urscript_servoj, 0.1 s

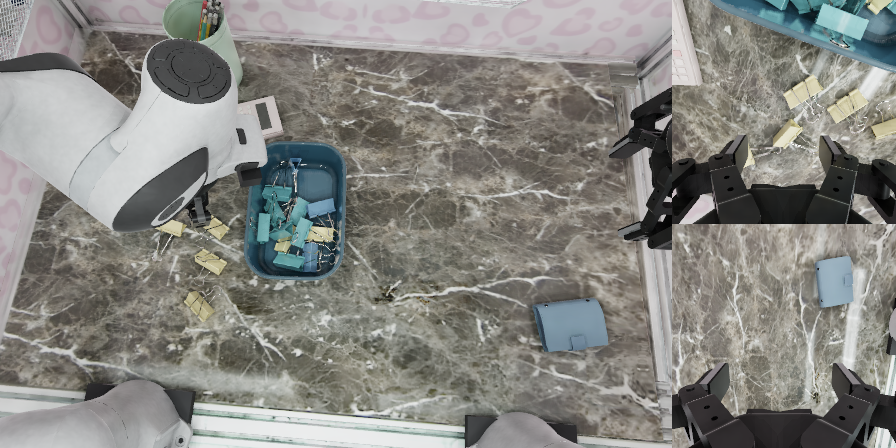R joints 1 -40 -1 -153 0 113 44, 335 -305 313, 1 1 -100, -100 -2 -1, 85. L joints 19 -11 -38 -157 15 140 -7, 356 237 127, -2 30 -95, -94 -34 -9, 60. Camera 147 -3 754, 28 2 -96, 8 -100 0
servoj([0.0145, -0.7028, -0.0121, -2.6712, 0.0011, 1.9764, 0.7682]) # right
rq_move(0) # right
servoj([0.3300, -0.1866, -0.6653, -2.7433, 0.2696, 2.4520, -0.1233]) # left
rq_move(75) # left

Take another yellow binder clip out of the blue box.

servoj([0.2543, -0.2031, -0.6819, -2.7718, 0.2007, 2.5123, -0.0402]) # left
